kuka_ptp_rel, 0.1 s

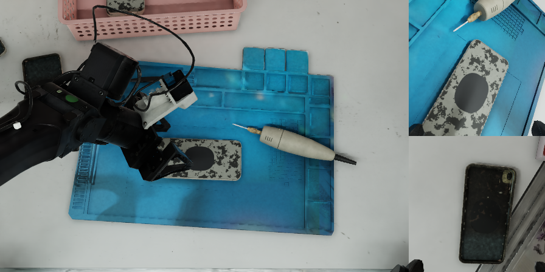R joints -31 113 89 -53 -11 -58, 386 -485 97, 30 6 -95, 48 -87 10, 86. L joints -31 95 52 -24 36 18, 247 41 78, -2 -66 -75, -83 -41 38, 86. Camera -5 -6 859, 32 0 -95, 0 -100 0

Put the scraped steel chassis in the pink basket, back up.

R: PTP_REL {A1 -0.59, A2 1.66, A3 1.68, A4 0.21, A5 0.33, A6 0.31}
R: GRIP(86.8)
L: PTP_REL {A1 -0.67, A2 -0.01, A3 0.37, A4 0.19, A5 -0.67, A6 2.13}
L: GRIP(86.9)
